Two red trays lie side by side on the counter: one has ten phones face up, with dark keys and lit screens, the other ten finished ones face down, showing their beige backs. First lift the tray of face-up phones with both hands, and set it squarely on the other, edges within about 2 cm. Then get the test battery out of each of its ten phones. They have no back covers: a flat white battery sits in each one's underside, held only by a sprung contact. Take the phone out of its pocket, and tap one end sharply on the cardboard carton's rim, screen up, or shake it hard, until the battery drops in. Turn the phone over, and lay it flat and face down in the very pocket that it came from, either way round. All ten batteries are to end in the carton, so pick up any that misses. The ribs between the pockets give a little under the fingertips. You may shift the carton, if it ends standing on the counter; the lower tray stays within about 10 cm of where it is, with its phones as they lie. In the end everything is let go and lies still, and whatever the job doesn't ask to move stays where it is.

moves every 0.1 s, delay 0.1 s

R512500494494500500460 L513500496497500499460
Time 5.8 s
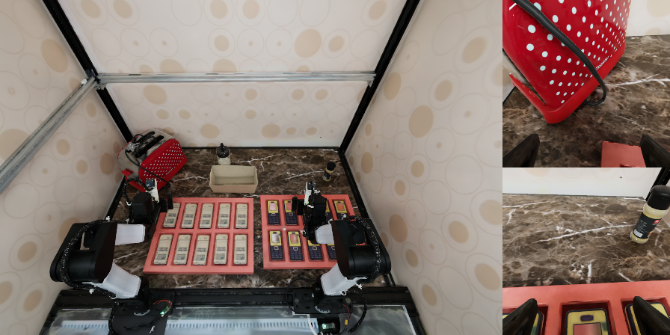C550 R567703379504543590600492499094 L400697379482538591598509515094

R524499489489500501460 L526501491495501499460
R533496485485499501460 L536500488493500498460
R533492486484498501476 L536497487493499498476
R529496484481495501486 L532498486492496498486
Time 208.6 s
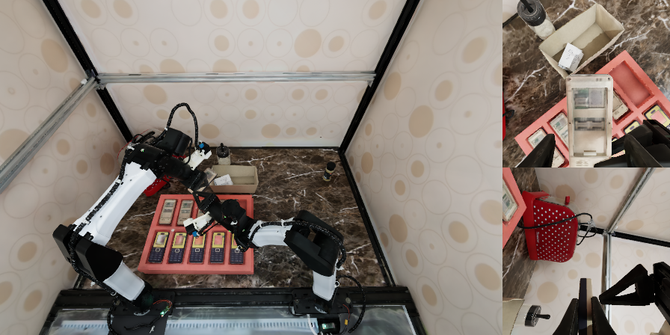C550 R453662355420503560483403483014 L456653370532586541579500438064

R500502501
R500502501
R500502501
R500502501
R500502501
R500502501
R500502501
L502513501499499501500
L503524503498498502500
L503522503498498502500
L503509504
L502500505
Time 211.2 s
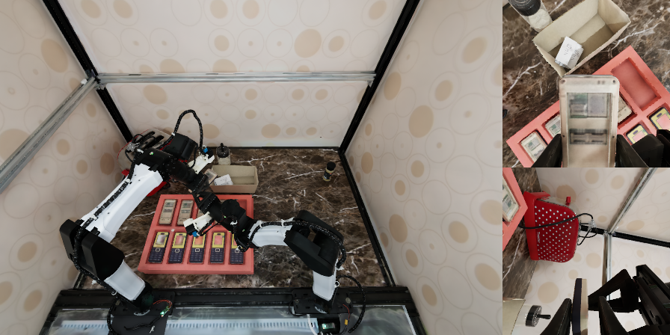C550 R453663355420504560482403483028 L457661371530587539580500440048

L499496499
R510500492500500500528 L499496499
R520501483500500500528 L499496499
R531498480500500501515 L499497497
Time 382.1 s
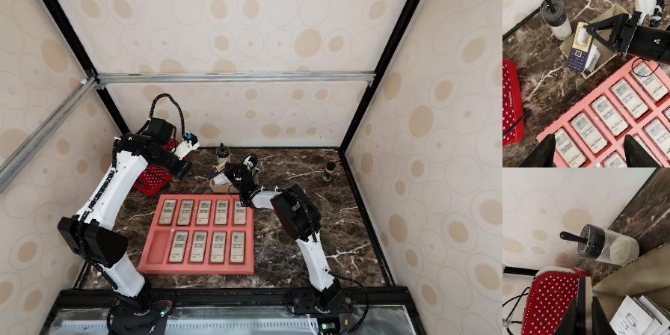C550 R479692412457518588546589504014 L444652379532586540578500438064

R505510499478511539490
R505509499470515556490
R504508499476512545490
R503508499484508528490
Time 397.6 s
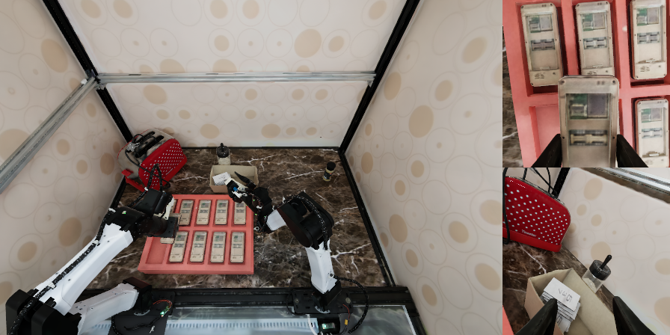C550 R485680389433495574566451557055 L426688337504592538600498495048

R499512500453496551500 L477520487501495502490
R499512500458497545500 L482517490501498502490
R499512500469498532500 L489512495
R500512500474498526500 L492510496
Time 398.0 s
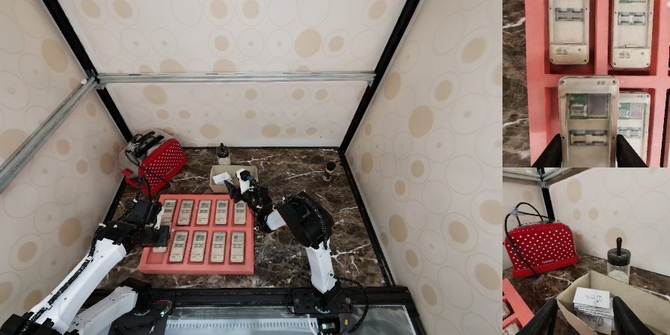C550 R486682390434493574574510567055 L418694332501592539600498503048

R500512500477498523500 L493510497
R500512500478498521500 L492511495
R500512500480499518500 L493511495
R500512500481499516500 L494509496
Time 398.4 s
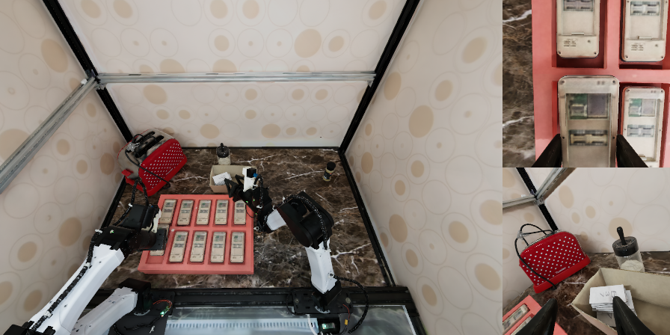C550 R486683390435492575567539563055 L416695330500592540600499503048

R500513500482499515500 L495510496
R500513501483499515500 L494510496
R500513501485499512500 L495509497
R500513500473498526500 L497507499
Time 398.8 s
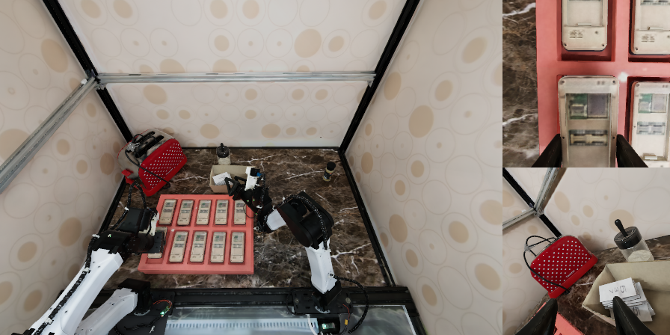C550 R486684390435492576559557557055 L414697328500592540600499503048

R500513500462498540500 L499505500
R500513500451497552500 L500505500
R500513500446497558500 L499505500
R500513500459498544500 L499505500
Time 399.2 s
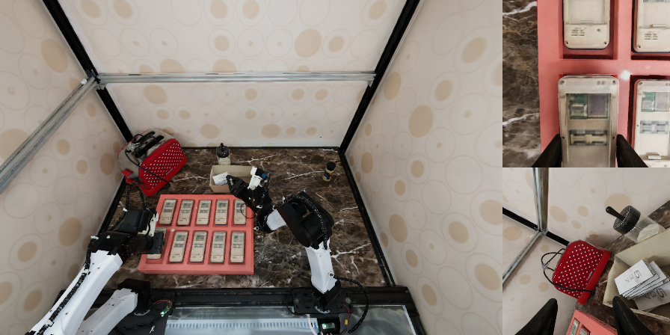C550 R485686389437492577530589533055 L414697328500592540600499502048

R500513500473498527500 L499504501
R500513501484499513500 L500502501
R500513501490499505500
R500513500493499502500
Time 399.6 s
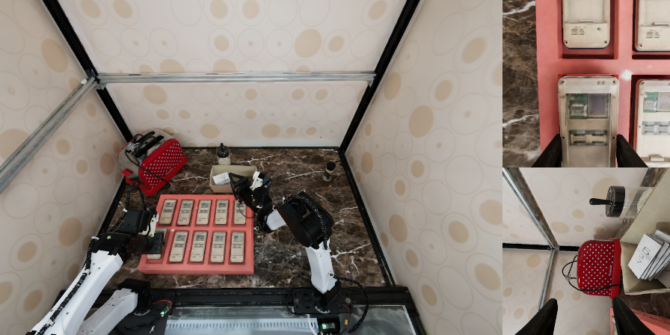C550 R484687388438493578502600510055 L413698328500592540600499501048

R500513500495499500500
R500513501496500499500
R500511501497500498500
R500508501
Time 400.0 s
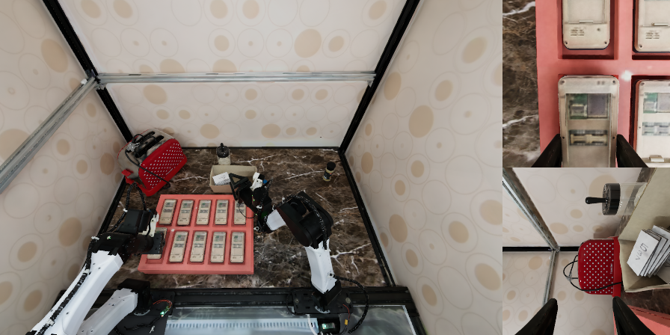C550 R484688388438495578499600506055 L413698328500592540600499501048

R501504500
hold
hold
hold
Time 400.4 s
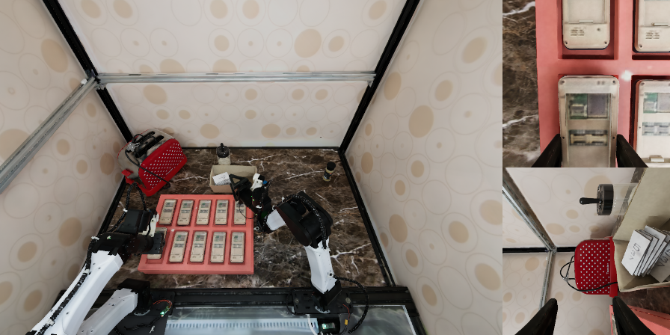C550 R484690388438497578500600504055 L413698328500592540600499501048

hold
R508495505501502499500
R517490511501504499500
R524484515501506499500 L499507497495500500490
R527477516501507500500 L499514495490500501490
R525469515503506501500 L500513495490500501490
R524464514504506501500 L500508496494500501490
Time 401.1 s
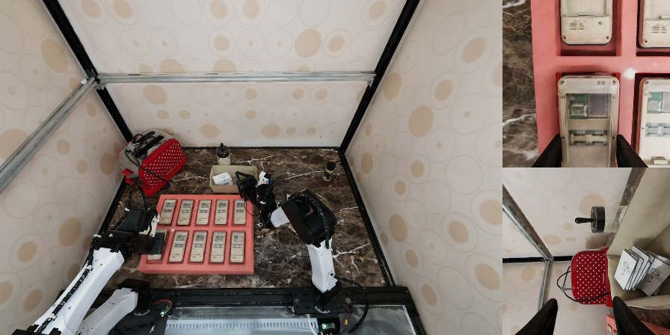C550 R492690393443501582503600501055 L413701328499594535600500501048

R524465515504506501500 L500502498498500500514
R524467515503506501500
R516473510503504501500 L499487499
R508478504503502501500 L500474499500500500496
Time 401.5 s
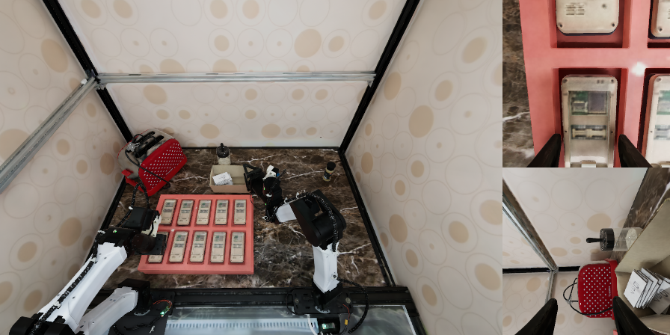C550 R500684398449500586502600502055 L413702327499595531600501501053

R501483499503500501500 L500460499503500500500
R499484498503500501500 L500453499505500500500
R499482498504500501500 L499457495505500500500
R499482498504500501500 L499472492
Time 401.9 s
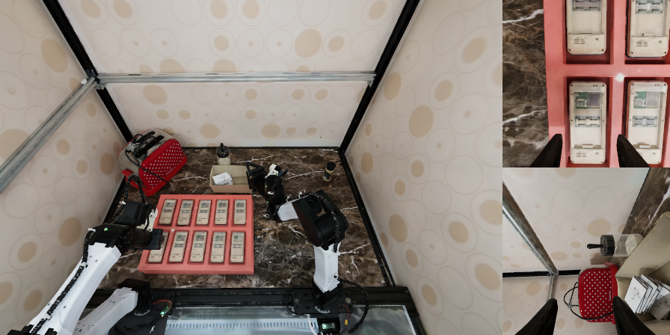C550 R501684400451500587503600501055 L413690329500592538600500501051

R499483498504500501500 L499478491500500501500
R499486499503500501500 L499480492500500501500
R499493499 L499478494502500501500
R498498500 L499479496
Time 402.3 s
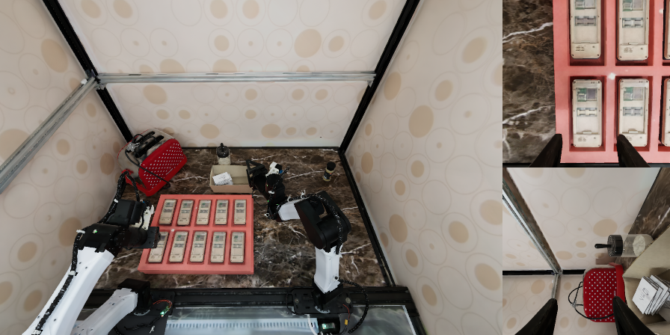C550 R502680399451497587502600504056 L414683328500591541600499501051

L499483496501499501500
L498485496
L497486497501498501500
L497486497502498501500
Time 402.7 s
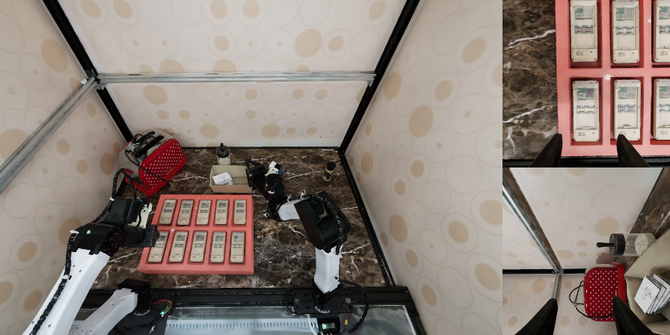C550 R501679399450497587501600505056 L414678328501590544600499500051

L497486498
L497487498
L498490498
L498493498
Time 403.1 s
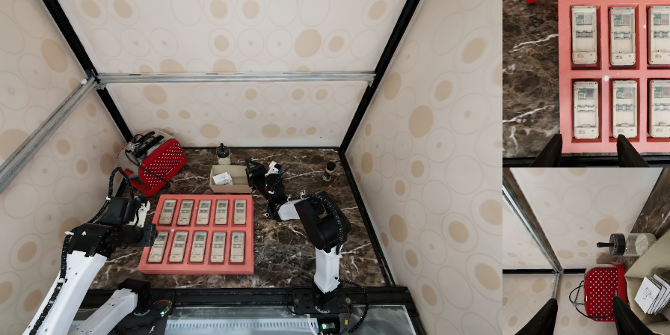C550 R501679399450497587501600505056 L414675327501589546600499500051

L497496498
L497495498
L497495499
L497495499
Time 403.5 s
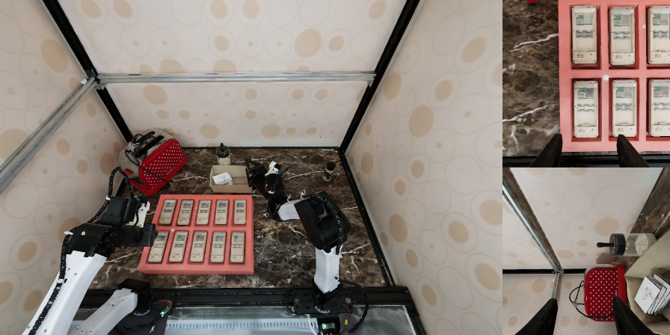C550 R501679399450497587501600505056 L414675327501589545600499500051

L498496499
L498498499
hold
hold
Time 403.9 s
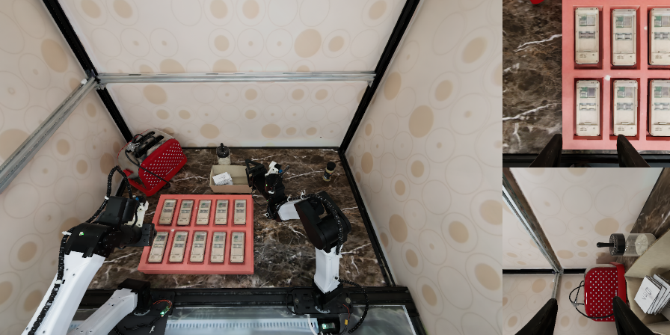C550 R501679399450497587501600505056 L413674327500589546600500501051

hold
hold
hold
hold
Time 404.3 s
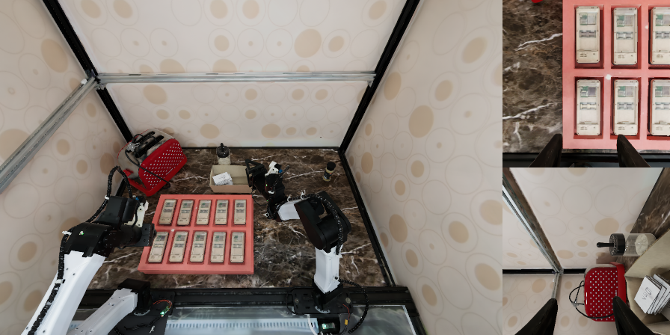C550 R501679399450497587501600505056 L413674327499589545600500502051

hold
hold
hold
hold
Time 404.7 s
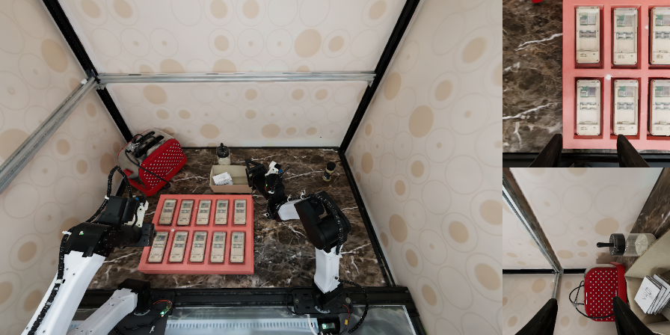C550 R501679399450497587501600505056 L413674327499589545600500502051

hold
hold
hold
hold
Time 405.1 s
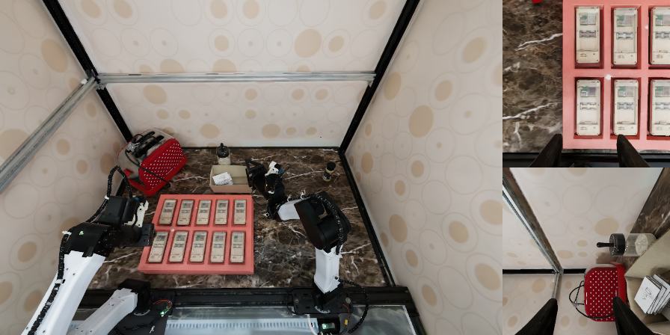C550 R501679399450497587501600505056 L413674327499589545600500502051

done
